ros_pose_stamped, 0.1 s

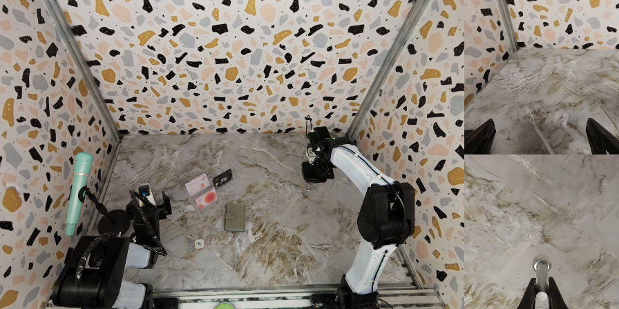R 392 -265 131, 18 -2 -98, -3 -100 2, 13. L 338 332 114, 94 25 -25, 24 -97 -6, 92. Camera -129 60 893, 65 -3 -76, -3 -100 2
right_pose: {position: {x: 0.3922, y: -0.2646, z: 0.1305}, orientation: {x: 0.996, y: -0.014, z: 0.092, w: 0.009}}
right_gripper: {position: 0.0127}
left_pose: {position: {x: 0.3379, y: 0.3318, z: 0.1141}, orientation: {x: -0.788, y: -0.078, z: -0.603, w: 0.097}}
left_gripper: {position: 0.0918}

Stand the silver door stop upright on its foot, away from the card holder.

right_pose: {position: {x: 0.4442, y: -0.3090, z: 0.1271}, orientation: {x: 0.995, y: 0.003, z: 0.097, w: 0.007}}
right_gripper: {position: 0.0064}
left_pose: {position: {x: 0.3380, y: 0.3318, z: 0.1141}, orientation: {x: -0.788, y: -0.078, z: -0.604, w: 0.097}}
